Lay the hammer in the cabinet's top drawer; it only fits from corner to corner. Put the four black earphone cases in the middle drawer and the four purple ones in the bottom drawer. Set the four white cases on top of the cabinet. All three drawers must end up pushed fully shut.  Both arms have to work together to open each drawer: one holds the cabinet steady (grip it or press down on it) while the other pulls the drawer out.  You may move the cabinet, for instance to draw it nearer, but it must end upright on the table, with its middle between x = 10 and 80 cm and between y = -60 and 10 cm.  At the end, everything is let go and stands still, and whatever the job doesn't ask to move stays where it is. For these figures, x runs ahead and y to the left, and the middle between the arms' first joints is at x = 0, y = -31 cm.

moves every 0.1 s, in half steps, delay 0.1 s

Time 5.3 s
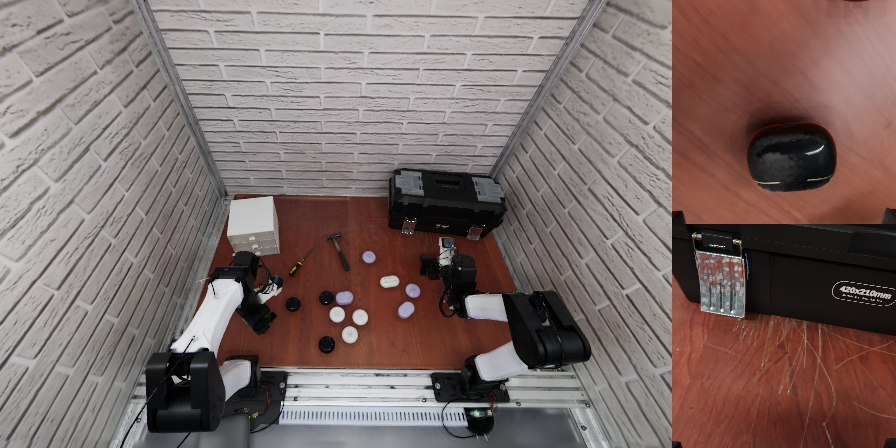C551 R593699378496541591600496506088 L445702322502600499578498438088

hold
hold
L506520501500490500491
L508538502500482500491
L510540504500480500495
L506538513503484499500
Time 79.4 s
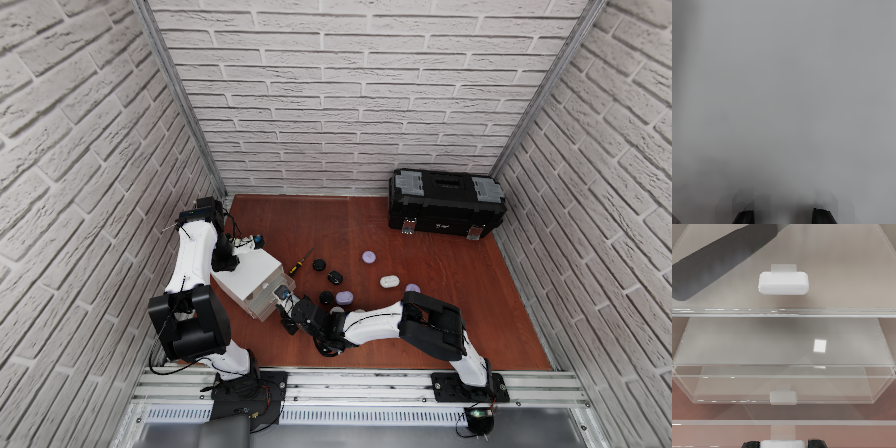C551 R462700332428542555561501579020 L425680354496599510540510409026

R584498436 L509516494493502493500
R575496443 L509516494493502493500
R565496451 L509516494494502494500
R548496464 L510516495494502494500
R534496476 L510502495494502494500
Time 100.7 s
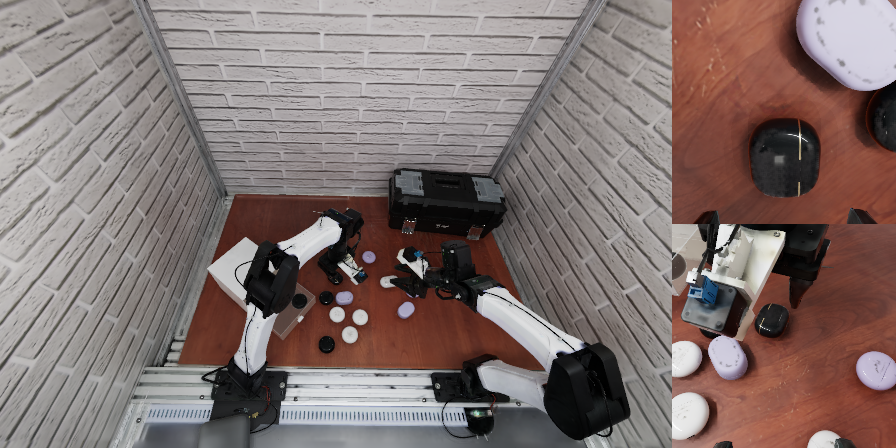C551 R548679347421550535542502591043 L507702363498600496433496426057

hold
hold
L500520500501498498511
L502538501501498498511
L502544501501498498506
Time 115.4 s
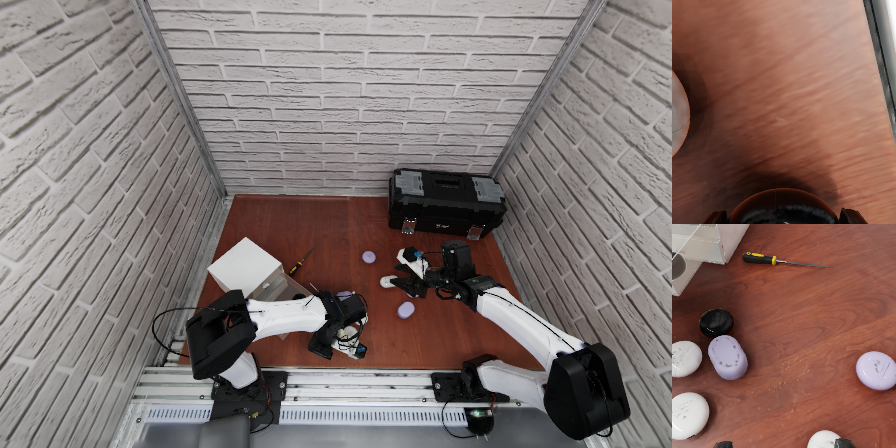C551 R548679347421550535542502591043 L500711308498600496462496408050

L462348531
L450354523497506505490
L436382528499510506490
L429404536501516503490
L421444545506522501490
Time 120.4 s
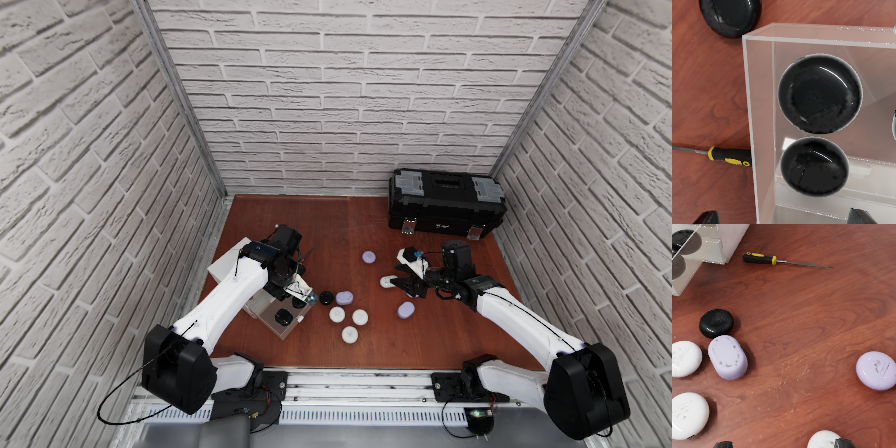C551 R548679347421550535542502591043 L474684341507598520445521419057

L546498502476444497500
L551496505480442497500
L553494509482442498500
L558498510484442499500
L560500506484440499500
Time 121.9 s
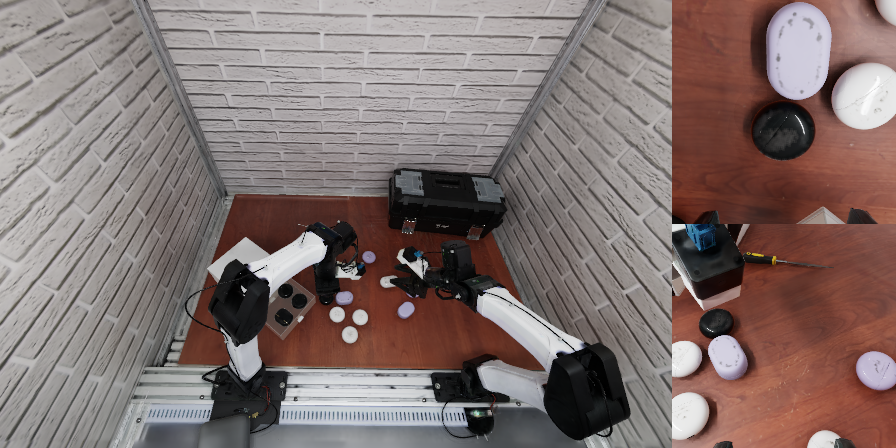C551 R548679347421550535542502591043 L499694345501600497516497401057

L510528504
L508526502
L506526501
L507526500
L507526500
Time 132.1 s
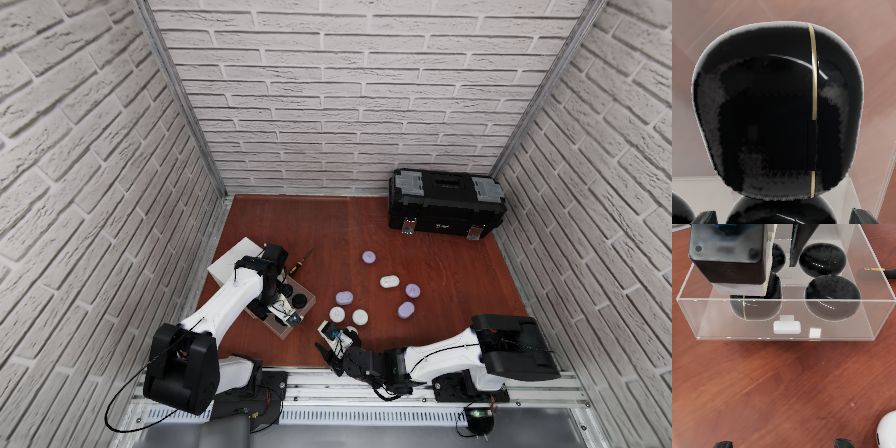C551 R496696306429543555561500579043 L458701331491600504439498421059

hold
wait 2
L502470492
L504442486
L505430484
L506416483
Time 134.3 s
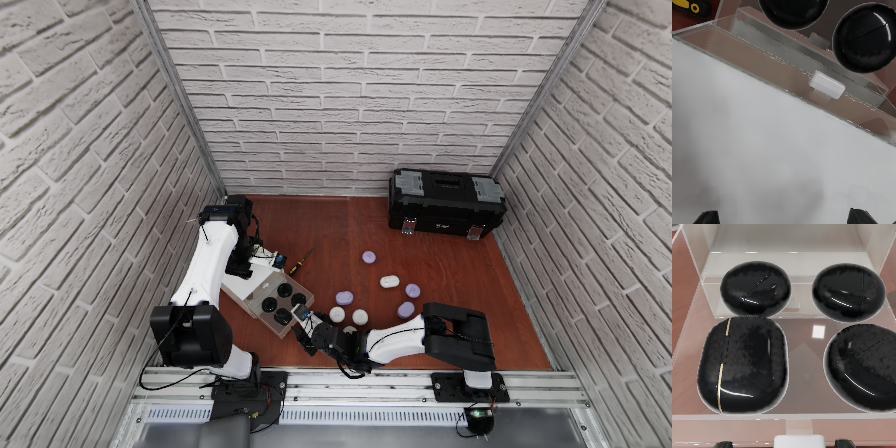C551 R477703319429545555562501579043 L443673349496600505483504402057

R429494555 L483492527500482496500
R427498561 L476494528500480496500
R428500559 L474494526500478496500
R437502553 L478494524500480496500
R439504554 L476498528500480496500
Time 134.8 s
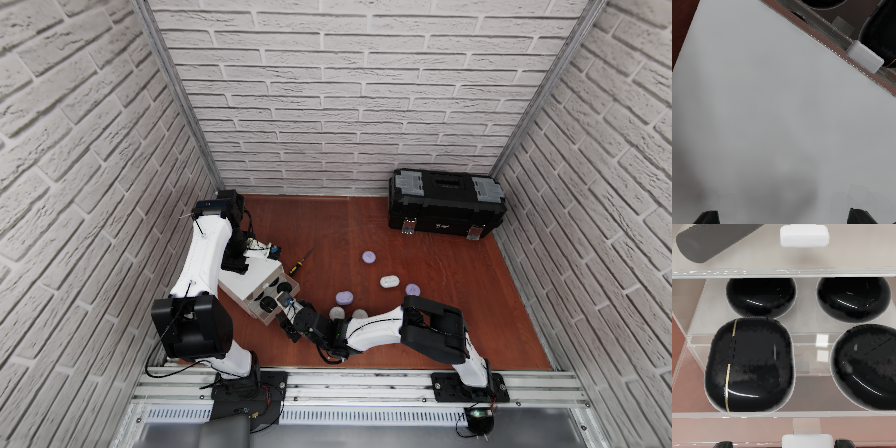C551 R463703328428543555561502579043 L438672353497600506495506400057

R439506554 L473502528500478496500
R446504549 L468506529500476496500
R460504541 L464506532500476496500
R476506532 L473510528502482497500
R478506529 L483516524504486498500
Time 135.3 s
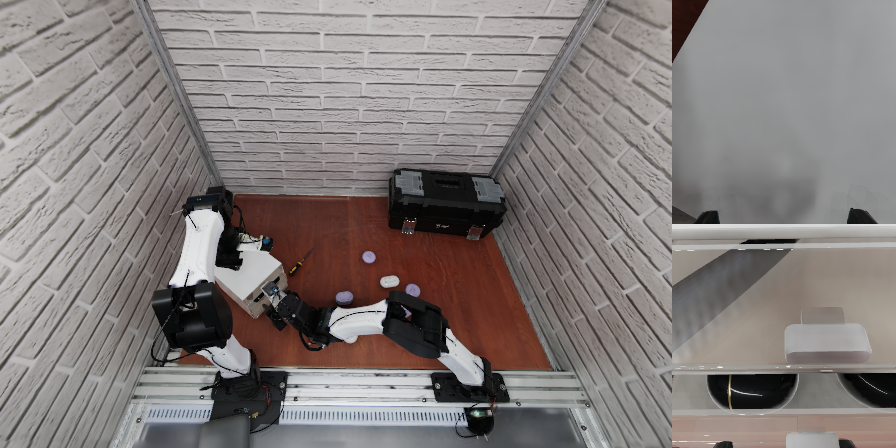C551 R452703336428543554561503579043 L432673356498600505508505400057

R485504524 L492520521504490498500
R490504520 L494528517502492497500
R507512507 L494528513499494497500
R519518500 L497526512
R520522498 L500520512
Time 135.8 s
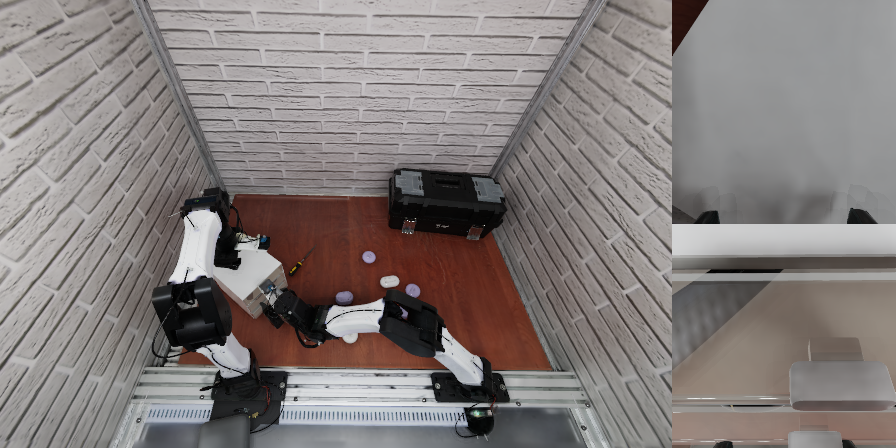C551 R450704337428543554561502579043 L430676358499600507512507401057

R518530504 L499520509
R502512513 L499520509
R492504516504502505500 L499518509
R492508516 L499516509
R491512518 L500518507
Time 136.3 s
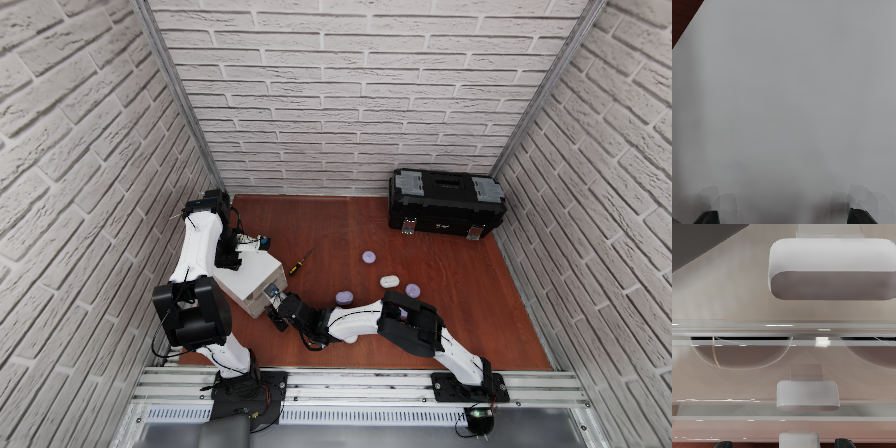C551 R453709336429545554561501580043 L430678358499600507512507401057

R486506522 L500522507
R483500524504502505500 L500522507
R479494527504502505500 L500522507
R483490524504500505500 L500518507
R487490520504500505500 L500516507
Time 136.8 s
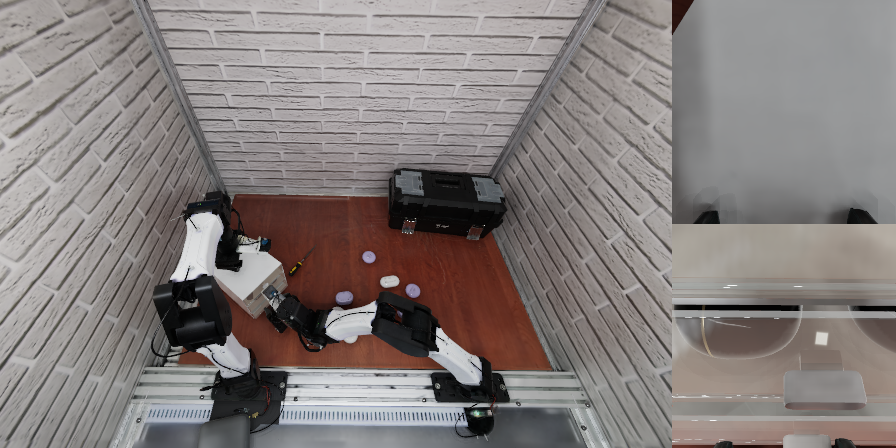C551 R452713337429546553561501580043 L430679358499600507512507401057

R491490518 L501516503
R491490518 L501516503
R491490518 L501516503
R491490518 L500516504
R492490516 L501516503
R495492511 L501516503
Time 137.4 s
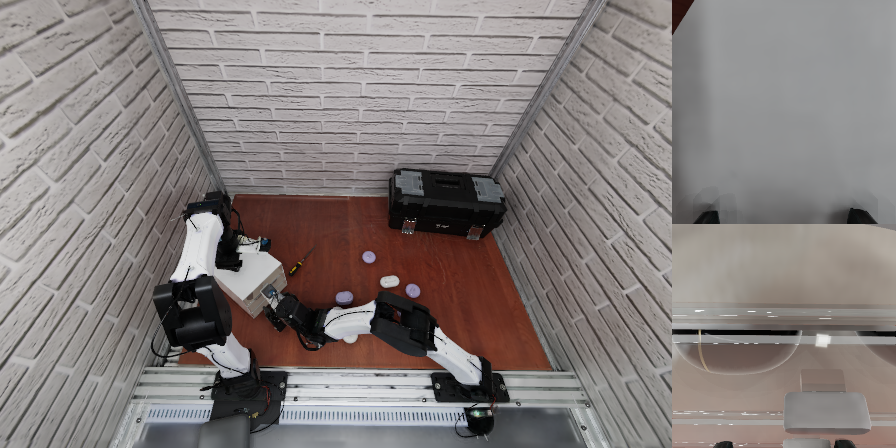C551 R451713338429545554560501580043 L430679358499600507512507401057

R497492505 L501516503
R497492505 L501516503
R497492505 L501516503
R497492505 L501516503
R497492505 L501516503
R497492505 L501516503
R497492505 L501516503
R498492503 L502516504
R498492503 L502516504
R498494503 L503516502
R498494503 L503516502
R498494503 L502516501
R497494501 L503516502
R499494502 L503516502
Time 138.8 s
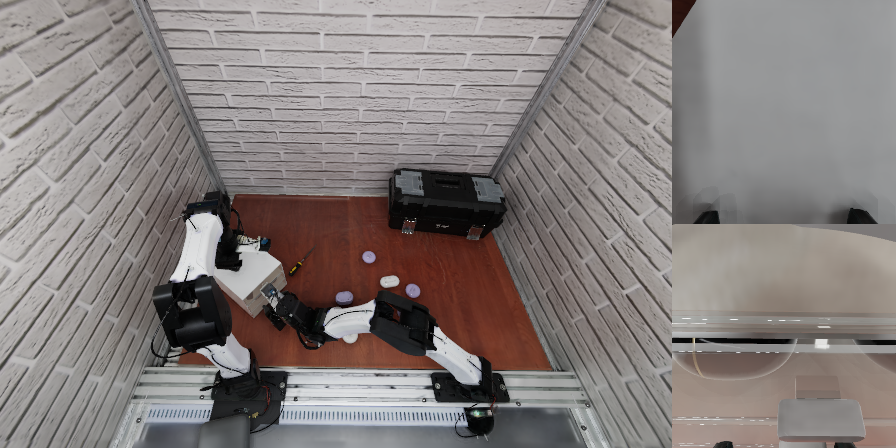C551 R450713338429545554560500580043 L429679359499600508513508401057

R499494502 L503516502
R497494501 L503516502
R497494501 L503516502
R499494502 L503516502
R499494502 L503516502
R501494506501502503494 L503516502
R505496510501502503494 L503516502
R505496508499500502488 L504516500
R503496502500500500488 L504516500
R527498483500500500488 L504516500
R550500460500500500488 L504516498495498497500
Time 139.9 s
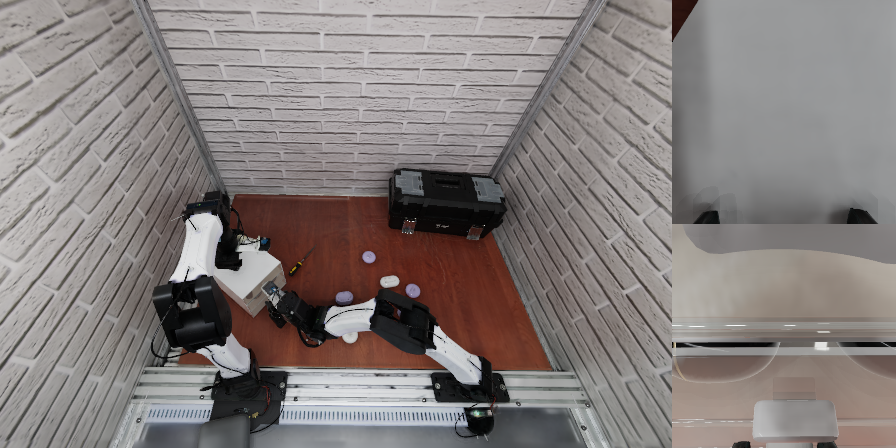C551 R451712340428544554561501580026 L429679359498600508513509401057

R554502458501500498488 L504516498495498497500
R567500445499500494489 L504516498495498497500
R574500440499502494494 L504516498495498497500
R585500435500502493494 L504516498495500497500
R588500434499502494494 L504516498495500497500
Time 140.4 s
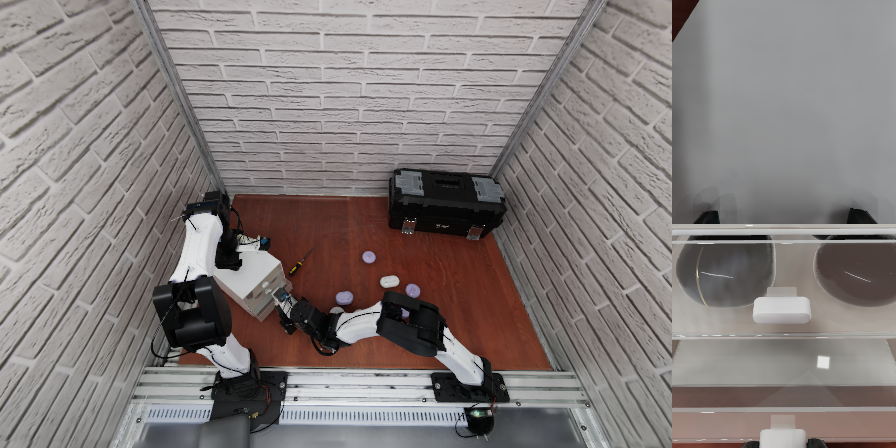C551 R460712334427541554560502580019 L429679359498600509514509401057

R589498432499502494504 L504516498495500497500
R589498432499504494500 L504516498495500497500
R565498448499504494500 L504516498495500497500
R556496455499504494500 L504516498494500499500
R555496456499502494500 L504516498495500497500
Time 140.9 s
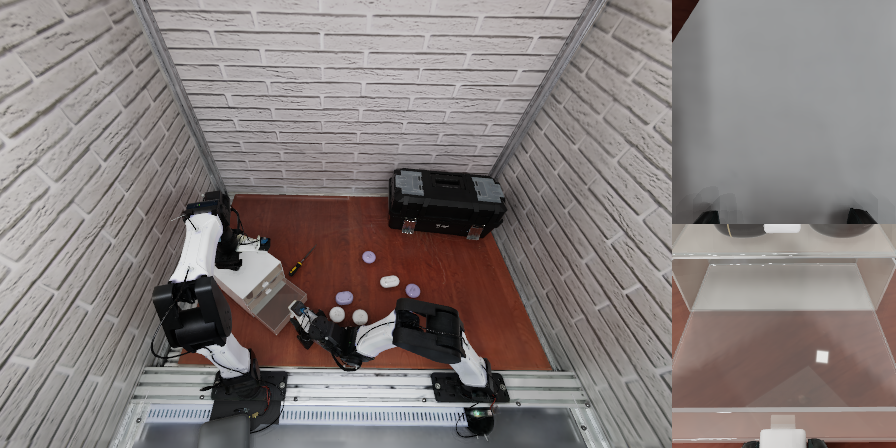C551 R472712325427542554560502580019 L429679359498600509514509401057

R551496459499504494500 L504516498494500499500
R539496468499504494500 L504504498495500497500
R525496478499502494500 L504492498495500497500
R524496480499502494500 L504484498
R524496480499502494500 L504478500
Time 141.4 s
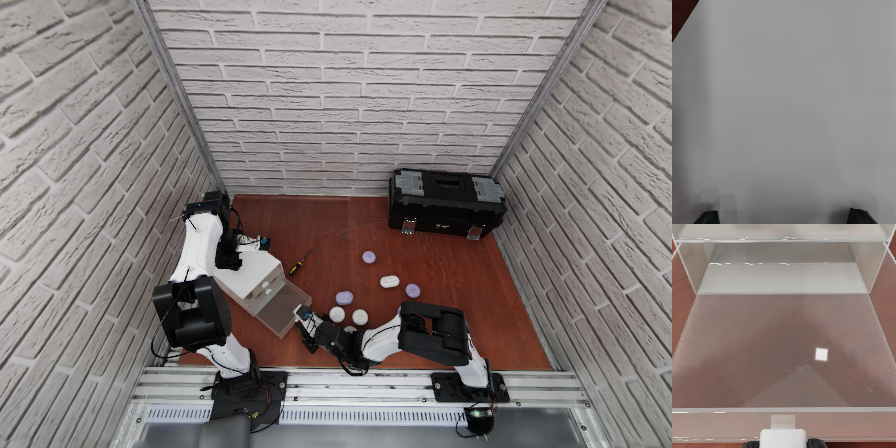C551 R477712322427542554560501580019 L429679359498600508514508401057

R519496484 L504472500
R512498491 L503466499
R507500497 L502462501
R504502500 L502462501
R502504501 L503466499
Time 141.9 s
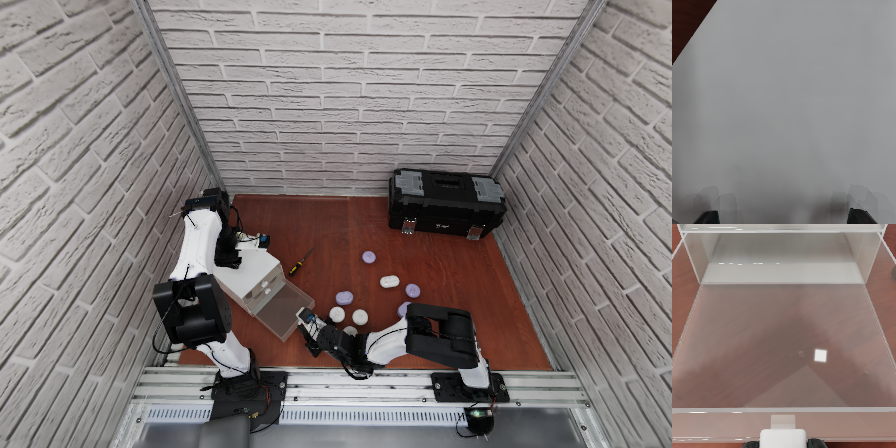C551 R479711320428543554561501579019 L429677359500600507514507401057

R502504501 L501474498
R502504501 L501480498
R502504501 L501482498
R502504501 L502482501
L501482503
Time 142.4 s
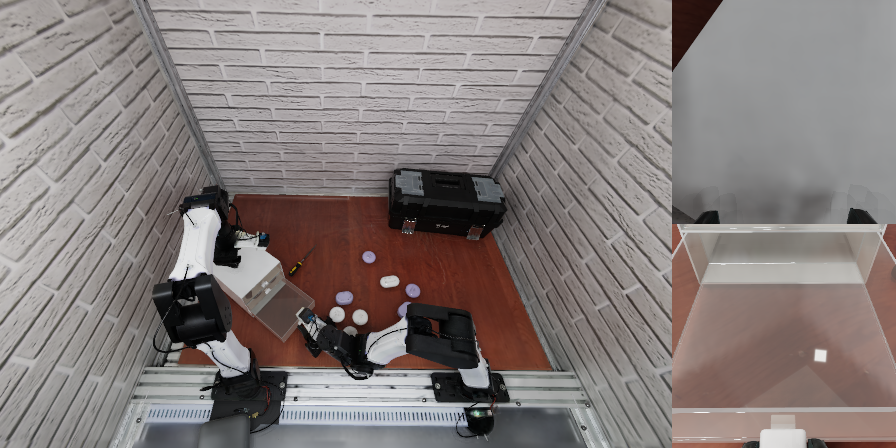C551 R479711320428543554561501579019 L429675359500600506514506401057

R502504501 L501484503
L500492500
hold
hold
hold
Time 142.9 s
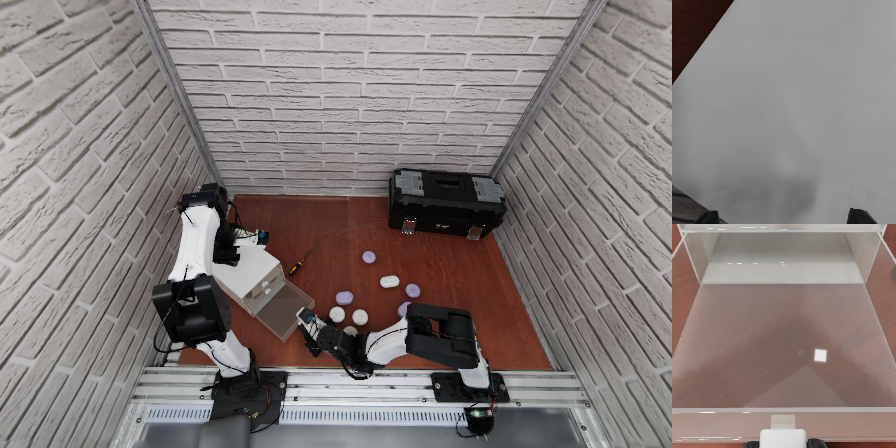C551 R479711320428543554561501579019 L429673359500600507514507401057

hold
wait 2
R502502501501500498525 L499500502500500500516
R502502501501500498525 L499500502500500500516
R499502497500500500515 L499498502500500500509
R497502493 L500498500
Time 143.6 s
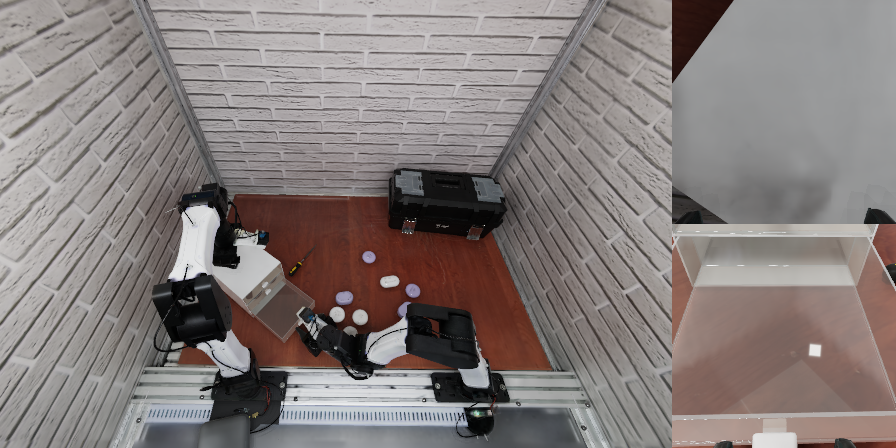C551 R479711321429543556562500578043 L429673359500600506514506401072

R497504493
R495504492
R505476484
R515448476497494501500
R520440472497494501500
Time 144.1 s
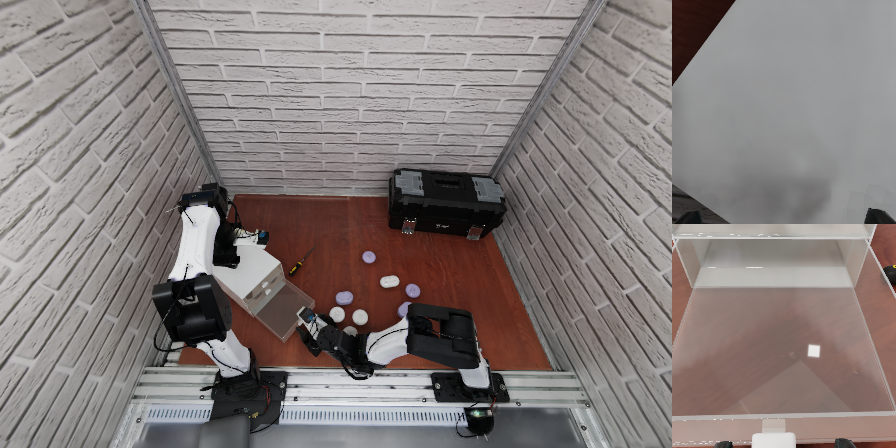C551 R480709320429543556562500578043 L429673359500600507514506401073

R519432488
R520444503496498491500
R520468510495500485500
R524484538495502485500
R524496564495504485500
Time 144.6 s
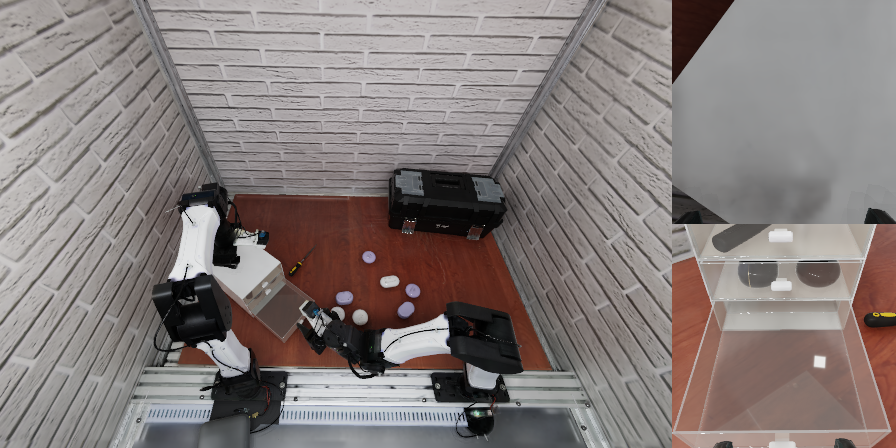C551 R482693318427540555561502579043 L429673359500600506514506401073

R528506576496506483500
R529506579497506486500
R528502573496502488500
R528500576496502491500
R518498555497500493500
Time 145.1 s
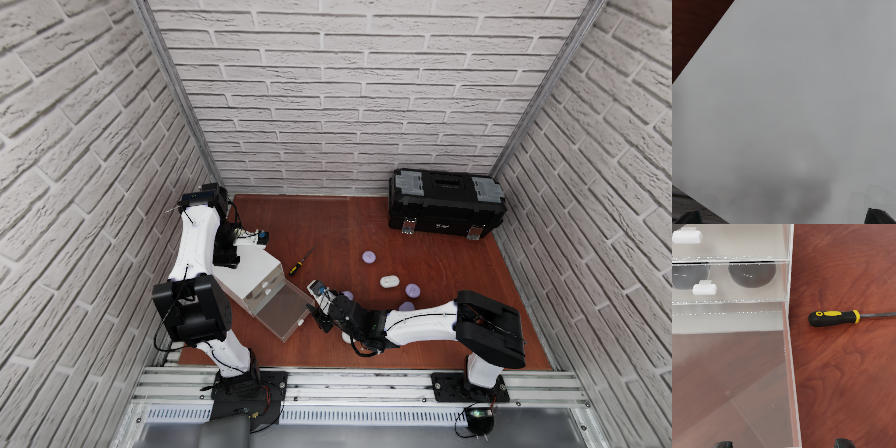C551 R489693334434546559566499575043 L429673359500600506514506401073

R521498553497500493500
R527498559496500495500
R534496570496500495500
R527494559
R528492555498500496500 L506484509
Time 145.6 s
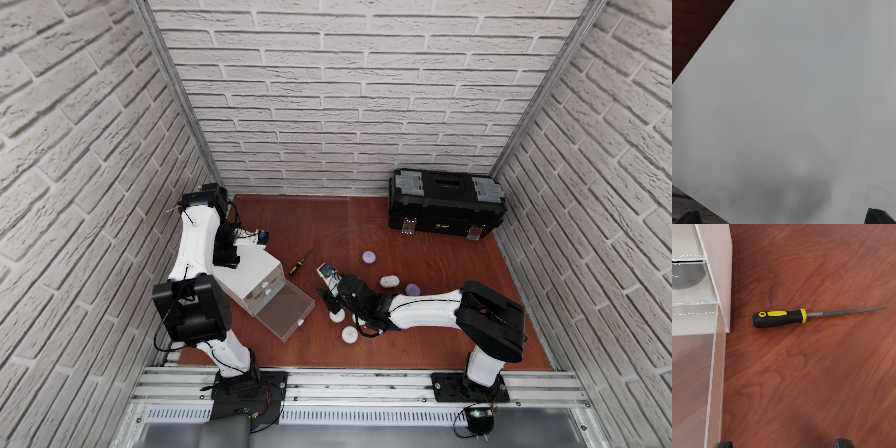C551 R496694347438549561569498572043 L429673359500600506514506401073

R529492553498500496500 L514470516
R538492564496500495500 L517458522503498499500
R531492552 L516476517
R536492553497500498500 L530500523496498495500
R539494552497500498500 L545516537495498492500
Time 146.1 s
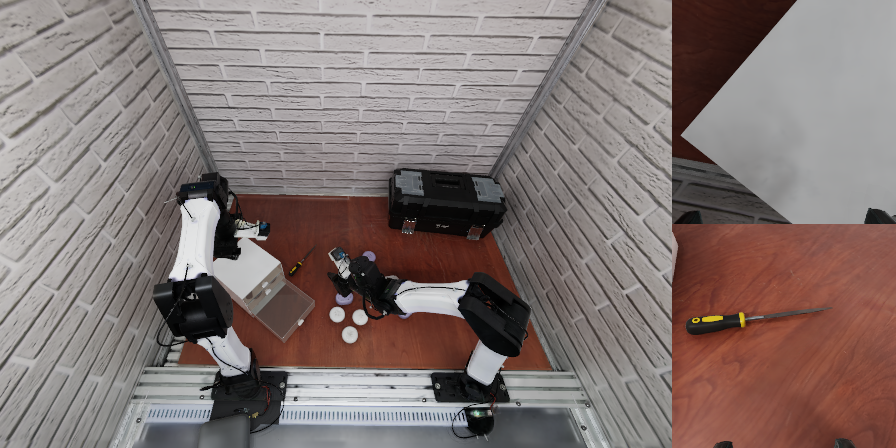C551 R504694359442551563572497569043 L431666363499599511514511402073

R548494560495500497500 L560522556497498489500
R538492549 L545518544498498492500
R538490545497500498500 L547518545501496491500
R541490544497500498500 L553520547502496492500
R553490551497500498500 L568524558504496490500
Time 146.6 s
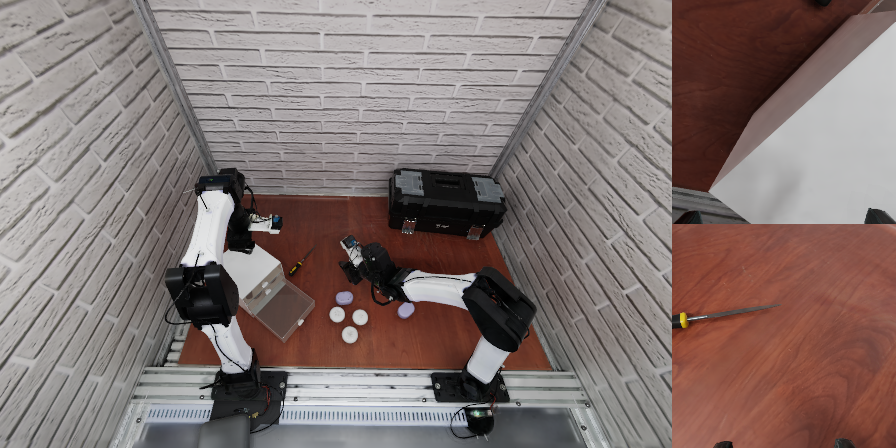C551 R513694369445553564575497566043 L440669370504600509514508401073

R543490545 L554524550504496493500
R547490543497500501500 L555526552505496491500
R548490541497500501500 L559524553505494491500
R557490545497500501500 L574528559505496489500
R547488538 L561524549504496490500
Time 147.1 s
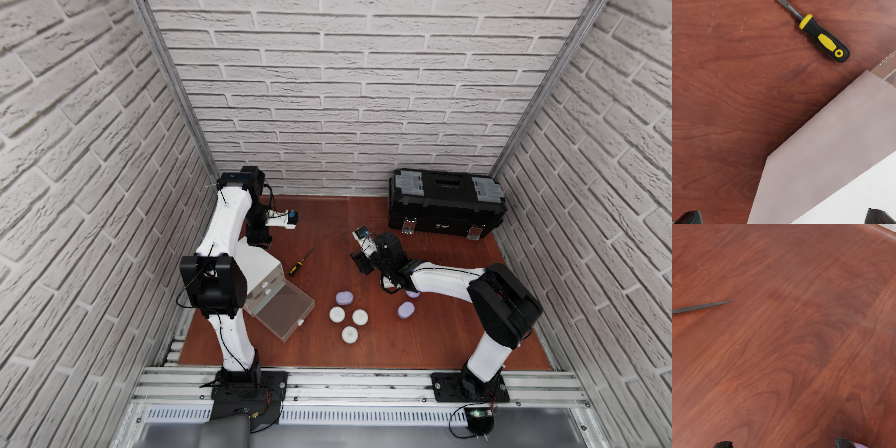C551 R524694378448555566577497563043 L452672377508599509514508401073

R548486537497500501500 L562526545504496490500
R549486535497500501500 L565526543504496490500
R560486539 L578528548505496489500
R551488531496500502500 L566526541504498490500
R553488528496500502500 L567530536502496492500
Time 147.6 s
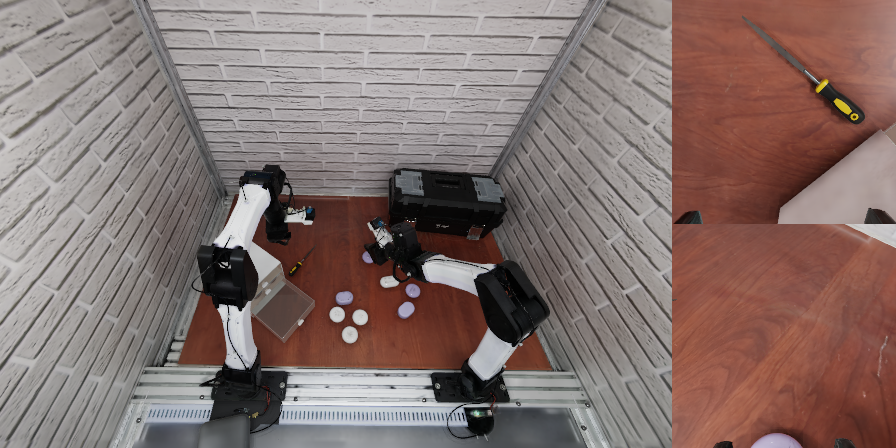C551 R537693387452555568580497559043 L465676383513599509514507401073

R554486526496498502500 L570530536504496490500
R566484531498500503500 L584532540504496490500
R554486526 L568528535504496490500
R555486522498500503500 L570530531502496489500
R557486521 L572530528502496489500
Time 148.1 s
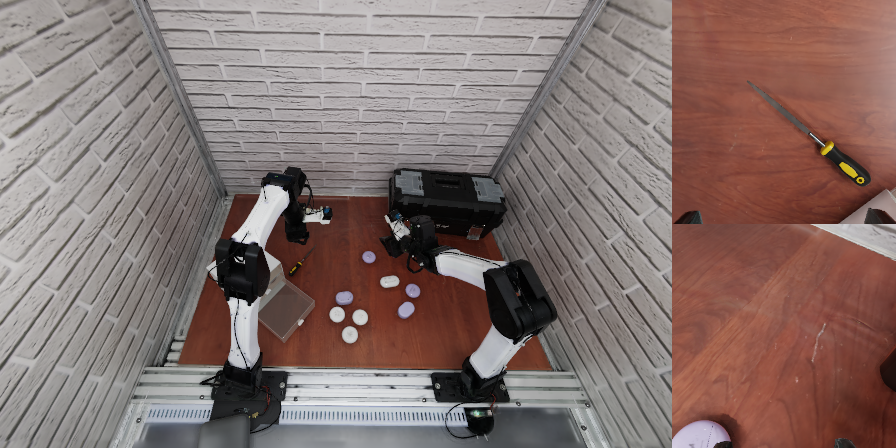C551 R551692393455556570583498555043 L478681387518598509514506401073

R568484523498498503500 L584534531502496489500
R556484520 L573530526501498491500
R554484515498500503500 L576532521501498491500
R558484512500500504500 L575532520501496491500
R570482515 L586536520500496488500
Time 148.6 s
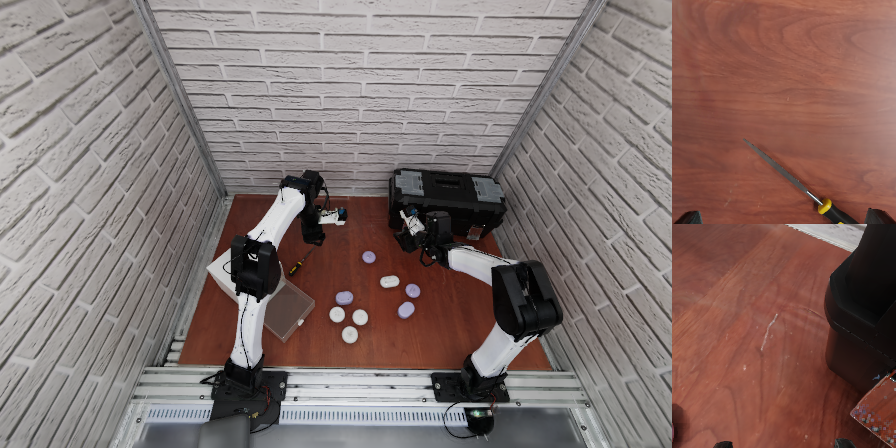C551 R563691397457556571585499553043 L491686389522597508515504401073

R560484513 L573532519501498491500
R558484510500500504500 L574534513499498490500
R558484505 L576534509499496490500
R572482505500500504500 L588536510500496488500
R560482506 L575532508501498491500
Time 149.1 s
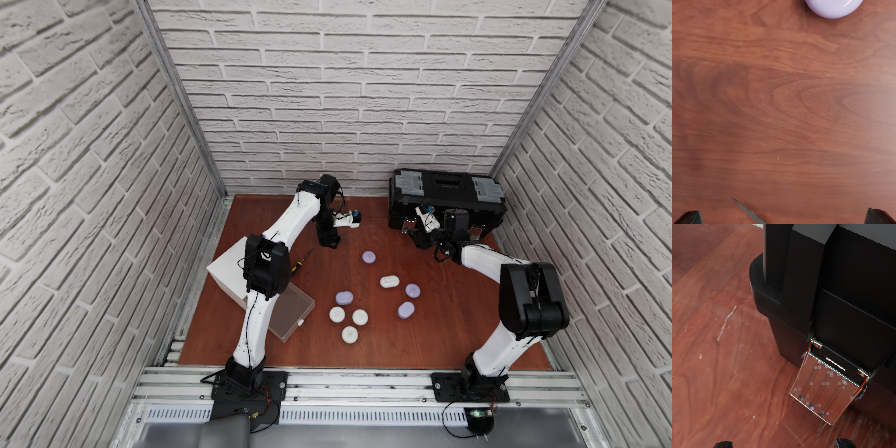C551 R577690399459555573587500549043 L504690389526596506515502401073

R558482501501500506500 L577536505499498490500
R558482498501498506500 L577536505499498490500
R566480496500498507500 L584538505499496490500
R558482498501500506500 L573534503499498490500
R547482496501498506500 L566532500498498492500
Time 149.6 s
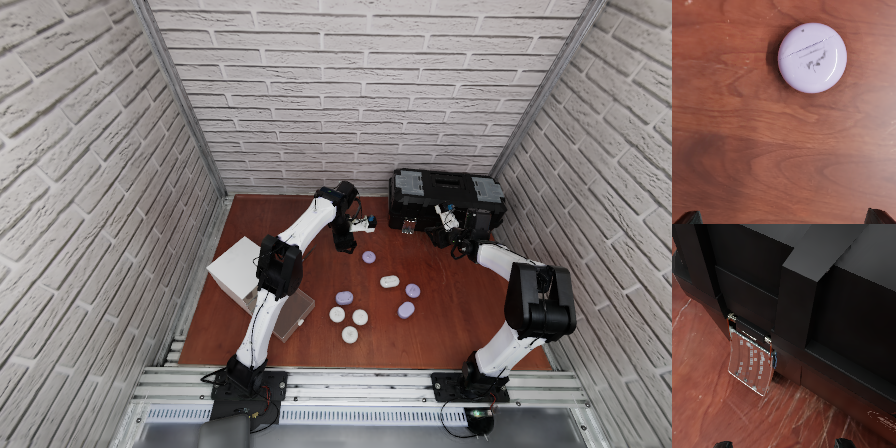C551 R591688400462554575589500545043 L517695387530595504515500401073

R535484493501496506500 L555528503498498492500
R533484492501496506500 L551526505500498493500
R532484494501498506500 L547528503500498493500
R526484495501496506500 L542526500
R518484497501496506500 L538524502
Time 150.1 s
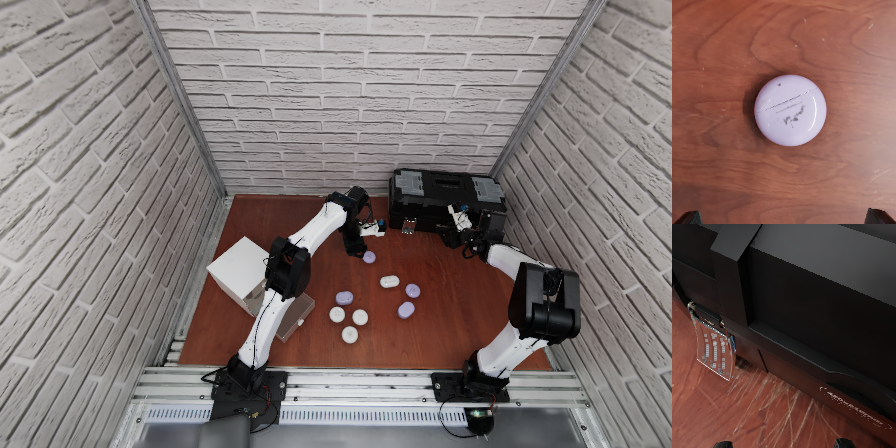C551 R601687399464552577591501542043 L526699385533595502515497401073

R517486496501496506500 L533524504
R515486498 L530526504
R517486496 L530528504499500497500
R517486496 L530528504
R511488497 L526524507
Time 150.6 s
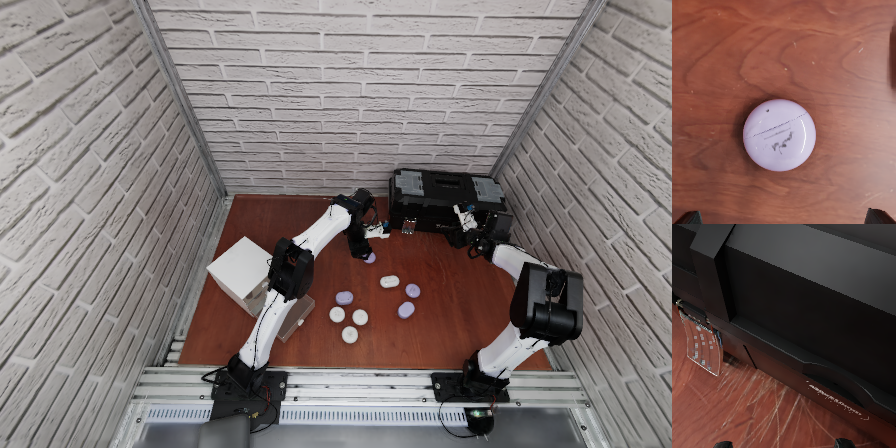C551 R604686399464551578591501542043 L530699384534594502515496401073

R504490498 L518520504
R499492497 L515516507
R498492499 L513516506
R498492499 L512516507
R501492498 L513516506
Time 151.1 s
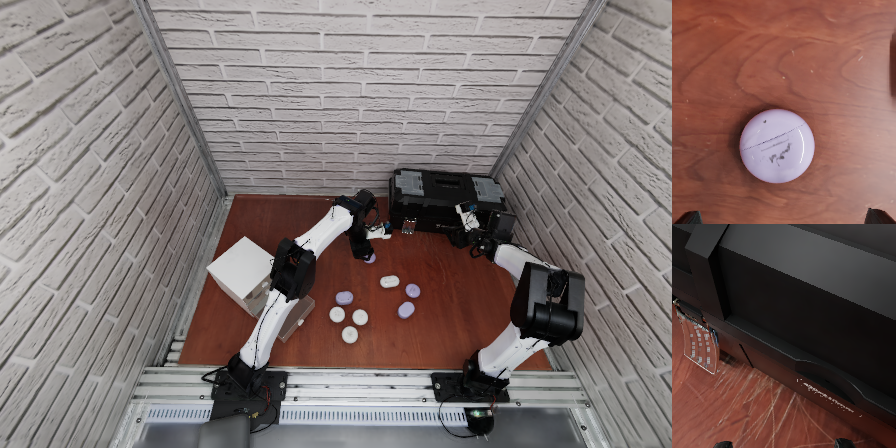C551 R606685399463551578591501542043 L532701384534594501515496401073

R501494498 L512516507
L510512504
L507504504
L502496504
L501496503
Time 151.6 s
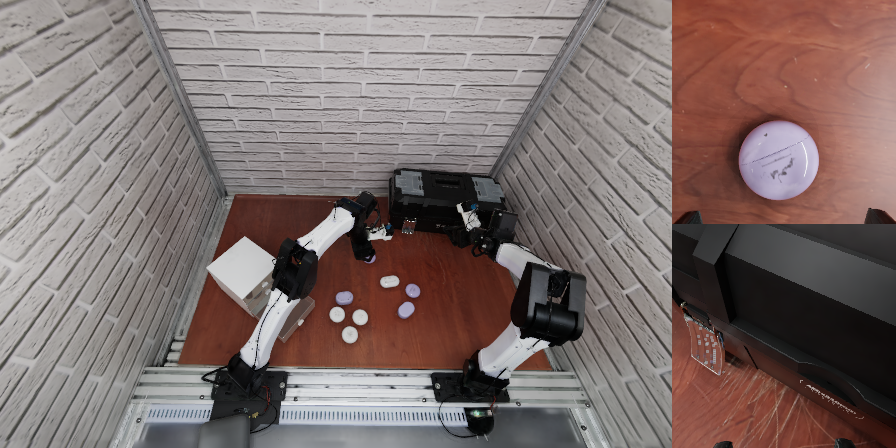C551 R606684399461551577590503543043 L533703384534594501515496401073

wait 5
L506520501
L512534503
L514542504
L513548501
L511548497
